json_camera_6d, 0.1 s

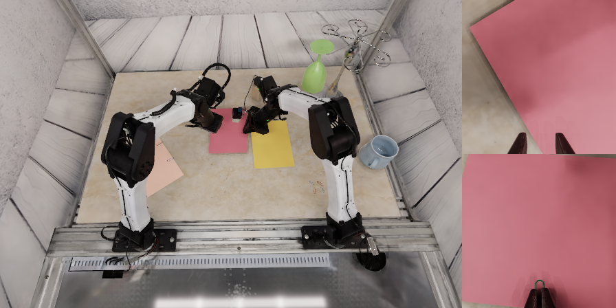R 59 -92 951, -57 42 71, -9 -89 46, 6. L -69 -106 927, 17 17 97, 89 40 -23, 22. Camera 825, -2 -47 -88
{"right": {"position": [0.059, -0.092, 0.951], "rotation": [-0.819, -0.197, -0.538, -0.086, -0.886, 0.455], "gripper": 0.006}, "left": {"position": [-0.069, -0.106, 0.927], "rotation": [0.425, -0.901, 0.082, 0.888, 0.398, -0.230], "gripper": 0.022}}

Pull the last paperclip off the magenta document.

{"right": {"position": [0.058, -0.085, 0.959], "rotation": [-0.806, -0.214, -0.552, -0.094, -0.874, 0.477], "gripper": 0.003}, "left": {"position": [-0.059, -0.107, 0.955], "rotation": [0.426, -0.902, 0.076, 0.884, 0.396, -0.248], "gripper": 0.022}}
